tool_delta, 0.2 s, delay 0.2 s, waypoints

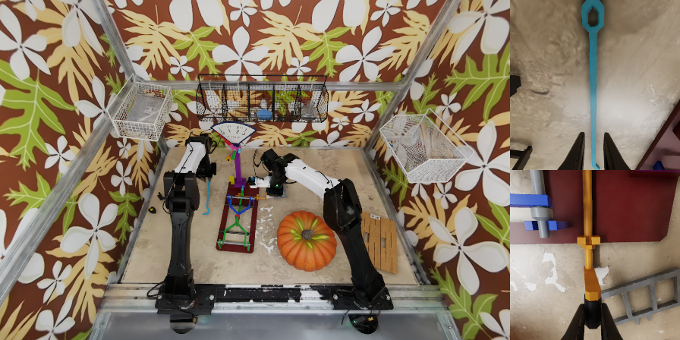R 76 815 523, -14 98 11, 10 -10 99, 14. L -228 827 603, -3 100 -1, 100 3 9, 18. Camera 881, 0 78 63, 100 0 0

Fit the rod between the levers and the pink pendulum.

R500500500499501500521 L500500500500501501501
